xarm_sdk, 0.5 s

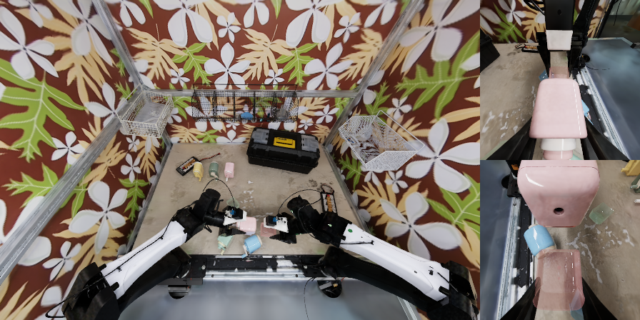R 119 -74 118, 5 65 -76, 100 -9 0, 53. L 130 49 157, -8 -88 -46, -100 8 1, 54. Camera -44 63 795, 63 0 -78, 0 -100 0
right.set_servo_cartesian([118.7, -73.9, 118.4, -179.7, -40.7, 84.9])
right.set_gripper_position(480)
left.set_servo_cartesian([130.5, 48.7, 156.6, 178.4, -62.4, -93.2])
left.set_gripper_position(491)

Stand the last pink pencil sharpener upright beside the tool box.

right.set_servo_cartesian([120.3, -52.2, 118.7, -180.9, -44.2, 85.8])
right.set_gripper_position(108)
left.set_gripper_position(119)
